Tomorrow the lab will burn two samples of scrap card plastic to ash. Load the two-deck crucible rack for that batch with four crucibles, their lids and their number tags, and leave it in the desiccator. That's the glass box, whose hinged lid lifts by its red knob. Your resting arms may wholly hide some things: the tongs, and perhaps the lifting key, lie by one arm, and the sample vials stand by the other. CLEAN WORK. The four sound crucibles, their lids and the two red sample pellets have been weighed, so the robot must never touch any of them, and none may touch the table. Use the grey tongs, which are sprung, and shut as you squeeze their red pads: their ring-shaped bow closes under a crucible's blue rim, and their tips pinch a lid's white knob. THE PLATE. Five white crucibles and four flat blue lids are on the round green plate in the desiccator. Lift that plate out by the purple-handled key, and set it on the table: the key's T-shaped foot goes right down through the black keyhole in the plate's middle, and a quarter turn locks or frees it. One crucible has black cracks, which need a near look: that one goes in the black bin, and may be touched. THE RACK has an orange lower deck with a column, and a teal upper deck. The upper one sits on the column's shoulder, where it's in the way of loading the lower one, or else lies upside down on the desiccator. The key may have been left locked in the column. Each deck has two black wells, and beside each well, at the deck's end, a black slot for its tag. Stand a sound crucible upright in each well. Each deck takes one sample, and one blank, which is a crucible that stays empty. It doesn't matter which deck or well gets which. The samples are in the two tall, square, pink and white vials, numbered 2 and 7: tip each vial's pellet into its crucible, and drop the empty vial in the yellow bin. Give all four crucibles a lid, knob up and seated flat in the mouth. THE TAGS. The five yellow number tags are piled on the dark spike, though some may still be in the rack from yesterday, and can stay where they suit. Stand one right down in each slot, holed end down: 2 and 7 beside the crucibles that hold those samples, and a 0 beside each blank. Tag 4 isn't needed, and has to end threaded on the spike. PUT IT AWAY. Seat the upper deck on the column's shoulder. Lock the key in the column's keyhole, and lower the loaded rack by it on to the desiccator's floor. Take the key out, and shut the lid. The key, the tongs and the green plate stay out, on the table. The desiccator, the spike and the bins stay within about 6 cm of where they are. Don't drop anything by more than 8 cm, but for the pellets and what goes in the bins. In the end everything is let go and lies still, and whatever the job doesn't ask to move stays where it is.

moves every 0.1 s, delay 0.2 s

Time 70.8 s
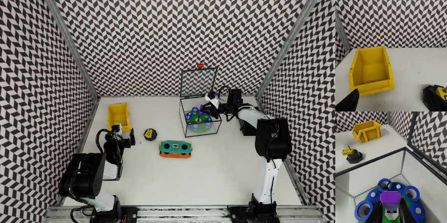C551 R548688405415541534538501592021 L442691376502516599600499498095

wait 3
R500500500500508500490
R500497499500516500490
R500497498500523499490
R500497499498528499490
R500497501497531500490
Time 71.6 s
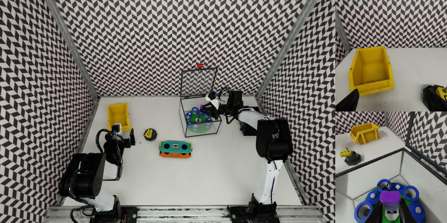C551 R548688405417539540543500590021 L442691376502516599600499498095

R502497502496532501490
R503497502496532501490
R503497501497532501490
R504497500497531502490
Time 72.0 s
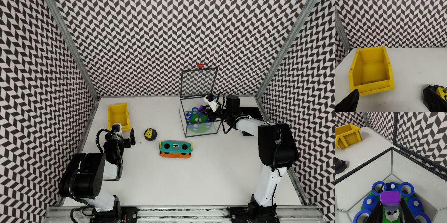C551 R547688405431540560565499576021 L442691376502516599600499498095

R505497500498531502490
R506497499498531502490
R507497498498532502490
R508497497498532502490
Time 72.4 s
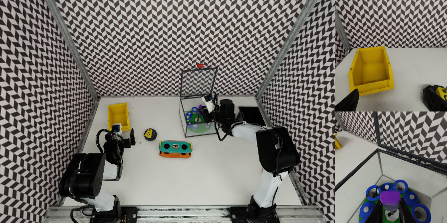C551 R547688406450540577583499555021 L442691376502516599600499498095

R509498496498532502490
R510498495498532503490
R510498495498531503490
R510498496499531503490
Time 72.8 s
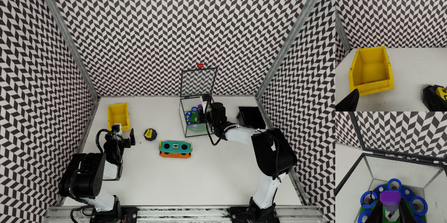C551 R546688407474540588596498530021 L442691376502516599600499498095

R510497497499531503490
R509497497499531502490
R509497497499531502490
R509498497499531502490
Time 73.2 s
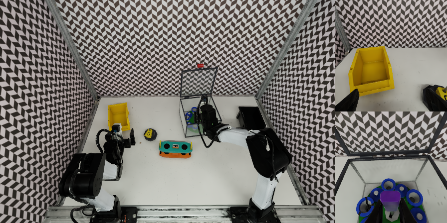C551 R546688406498540592600499503021 L442691376502516599600499498095

R510497496499532502490
R508492496500524502490
R506487496500516502490
R506473496500509502490
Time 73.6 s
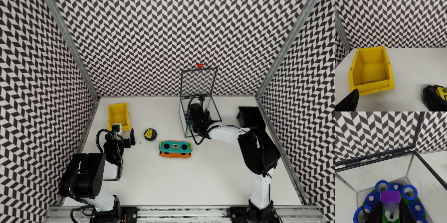C551 R546688407523541588597499476021 L442691376502516599600499498095

R505459496501506501490
R504444496502504501490
R504433496504504501490
R504423495505503501490
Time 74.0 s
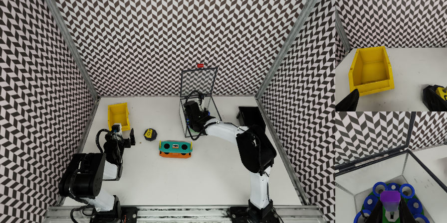C551 R546686407529544585595498468021 L442691376502516599600499498095

R505430494506503502490
R506424493508503503490
R506417492509503503490
R506422492509503503490
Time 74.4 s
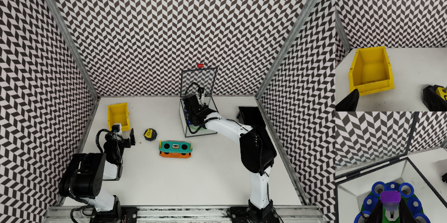C551 R546678408531547583595495468021 L442691376502516599600499498095

R507415491510503504490
R508428490510503504490
R508420491510503504490
R508429491511503504490
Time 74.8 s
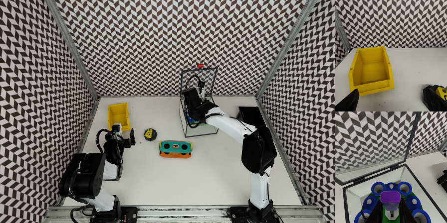C551 R545669409531548582595494468021 L442691376502516599600499498095

R508419491511503504490
R509433490510503504490
R509440491510503504490
R508452492510503504490
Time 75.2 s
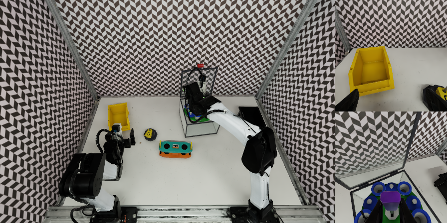C551 R545660409531547583595495468021 L442691376502516599600499498095

R508458491509503503490
R507456493510503504490
R507455494511503504490
R507455494511503504490
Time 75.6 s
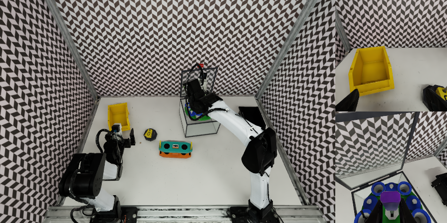C551 R545658408531548582595494468021 L442691376502516599600499498095

R507460494510503504490
R505468496508502504490
R503481498505501503490
R500496501
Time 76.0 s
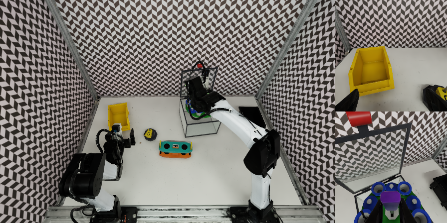C551 R547649407531543584594498466021 L442691376502516599600499498095

R498508502
R497511503
R497510503
R497510502
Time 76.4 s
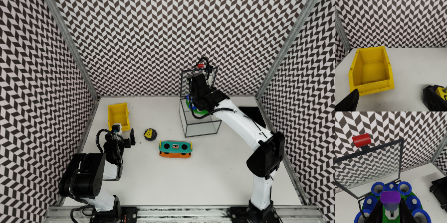C551 R547644406531540586594501465021 L442691376502516599600499498095

R497510502
R497510502
R497510502
R498510502
R498509502
R498509502
R499506501
R500503500
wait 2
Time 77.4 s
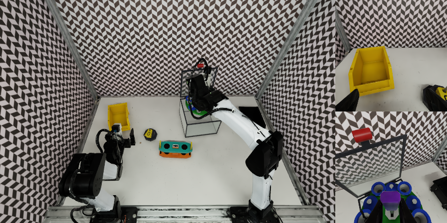C551 R547646407531541586594501466021 L442691376502516599600499498095

hold
R505485488
R509471477
R513465465
R517456455
R518454455504501502490
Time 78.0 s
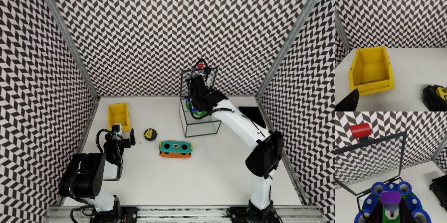C551 R547647405531543585594498466021 L442691376502516599600499498095

R522460453504502501490
R523472453503503499490
R522484457501503498490
R522488456501503498490
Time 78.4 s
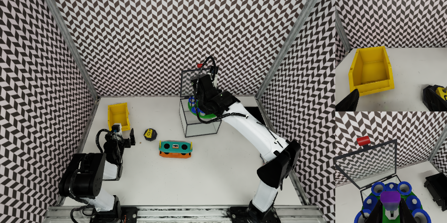C551 R549636393528542586595502468021 L442691376502516599600499498095

R523488454501503499490
R523488457502503499490
R524490456503503499490
R525495455503504499490
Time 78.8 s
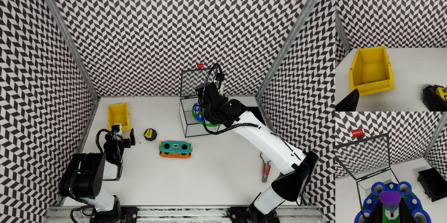C551 R553636381528543586595500469021 L442691376502516599600499498095

R523499459502504499490
R523504461502504499490
R523509462503504499490
R523511465502504498490
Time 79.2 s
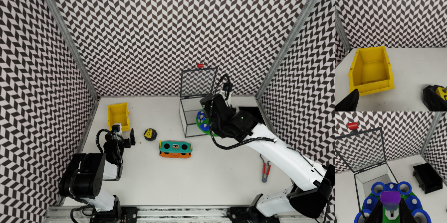C551 R557637369527543586595501469021 L442691376502516599600499498095

R521514467503504498490
R521517469504505499490
R520518472503504498490
R518521476504504499490
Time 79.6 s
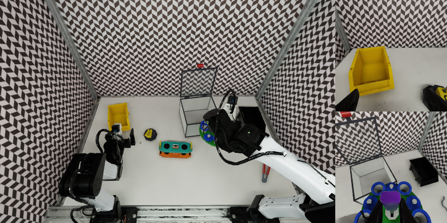C551 R560644358527544586595501470021 L442691376502516599600499498095

R517522479504505499490
R516521482505505499490
R515524485505505499490
R514525487506504500490
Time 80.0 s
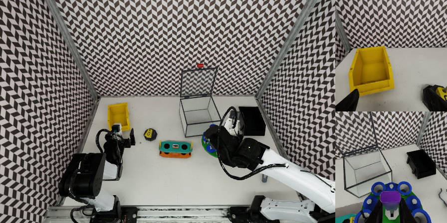C551 R563655351527545585595500470021 L442691376502516599600499498095

R513522489505504500490
R511523492505504499490
R509522494506504500490
R509523495506504499490
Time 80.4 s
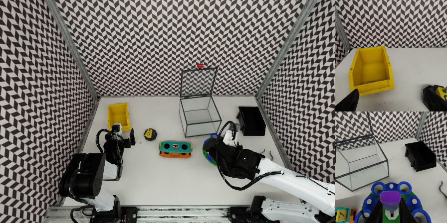C551 R565667346527545585595499470021 L442691376502516599600499498095

R509512496506504499490
R508506499506504499490
R507503500506503499490
R508506499505503498490
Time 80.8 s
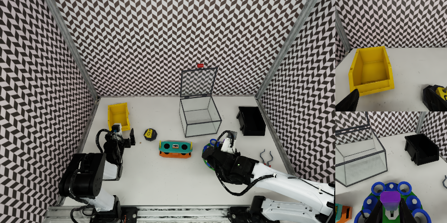C551 R566677344528545585595500469021 L442691376502516599600499498095

R508506498505503497490
R508504499505503497490
R507502499504503497490
R508502499504503496490
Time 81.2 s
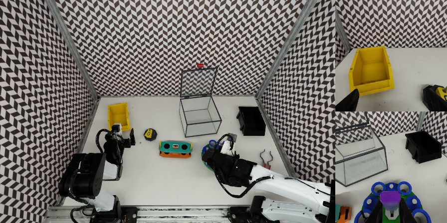C551 R566681344527544585595502469021 L442691376502516599600499498095

R508502499504503496490
R508504499503503495490
R508502499503503495490
R507498499503503495490
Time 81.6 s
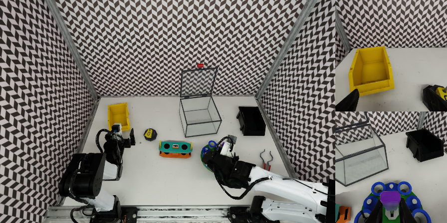C551 R566684344527544586595504469021 L442691376502516599600499498095

R508496499503503496490
R508495499503503495490
R508495499503503495490
R508495499503503495490
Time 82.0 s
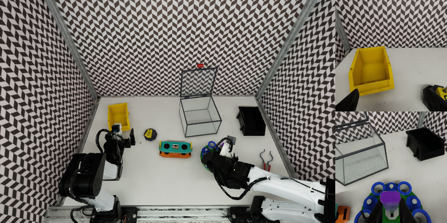C551 R566685344527544586595504469021 L442691376502516599600499498095

R508496499503503495490
R507498499501502496490
R505500499500501496490
R503501499
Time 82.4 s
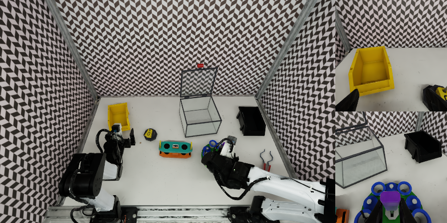C551 R567683344529541586594503467021 L442691376502516599600499498095

R502501499
hold
hold
R500504500
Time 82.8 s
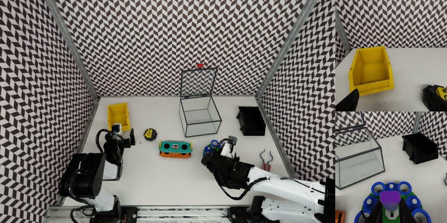C551 R568683344531540586594501466021 L442691376502516599600499498095

R499506500
R499508500
R498507501
R497507501
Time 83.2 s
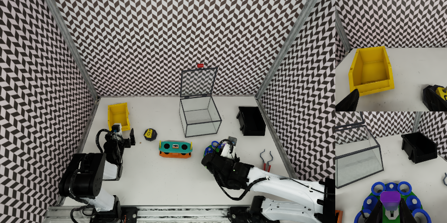C551 R569685344532541586594499466021 L442691376502516599600499498095

R496506502502500503490
R496506502502500503490
R496506502502500503490
R496506502501499503490
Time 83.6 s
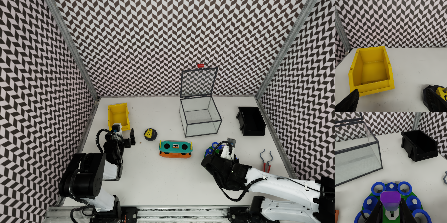C551 R569688343532541586594498466021 L442691376502516599600499498095

R496504502501499503490
R496504501
R496503501
R496504501
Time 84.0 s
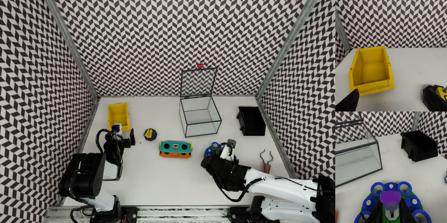C551 R569689344532539586594499465021 L442691376502516599600499498095

R496504501
R496504501498499502490
R496503500498499502490
R496503500
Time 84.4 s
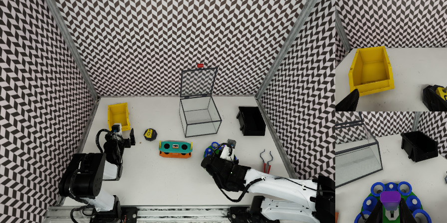C551 R569689344532538587594500465021 L442691376502516599600499498095

R496503500
R496503500
R497502500
R497501500
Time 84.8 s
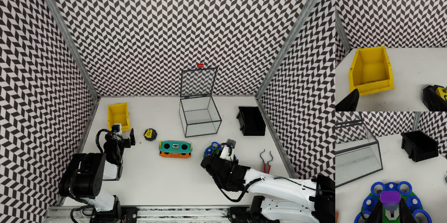C551 R569689344532539586594499465021 L442691376502516599600499498095

R497501500
R497500500
R498500500
hold
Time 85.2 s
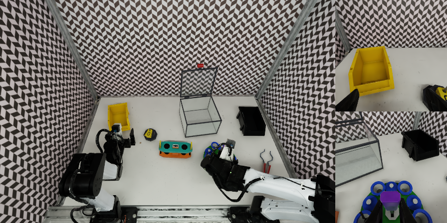C551 R569689344532539586594500466021 L442691376502516599600499498095

hold
R499502500
R500505500
R500505500
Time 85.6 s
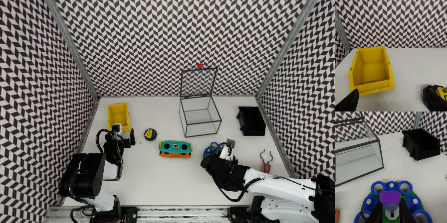C551 R568690344531540586594500466021 L442691376502516599600499498095

R500505500
R500505500
R500505500
R500505500
R500505500
R500505500
R501505499
R501505499
